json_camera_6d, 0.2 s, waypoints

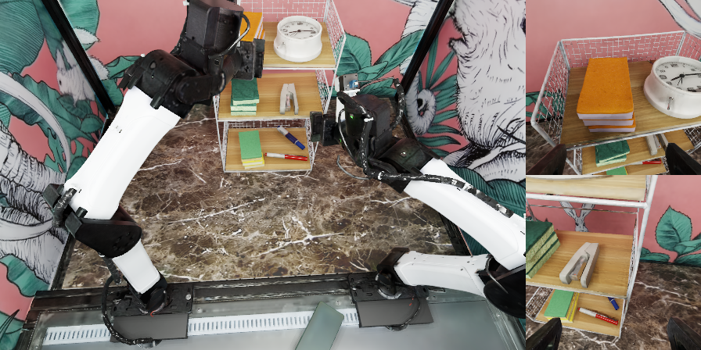R 160 -144 705, -19 -57 80, 98 -16 12, 87. L -52 -254 599, 16 -58 80, 99 14 -9, 80. Camera 838, 0 -57 -82
{"right": {"position": [0.160, -0.144, 0.705], "rotation": [-0.058, -0.808, -0.587, 0.981, -0.156, 0.118], "gripper": 0.087}, "left": {"position": [-0.052, -0.254, 0.599], "rotation": [0.062, -0.802, -0.594, 0.986, 0.143, -0.090], "gripper": 0.080}}

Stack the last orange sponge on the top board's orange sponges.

{"right": {"position": [0.160, -0.144, 0.705], "rotation": [-0.057, -0.808, -0.586, 0.980, -0.156, 0.120], "gripper": 0.088}, "left": {"position": [-0.053, -0.253, 0.598], "rotation": [0.062, -0.804, -0.592, 0.986, 0.141, -0.089], "gripper": 0.080}}
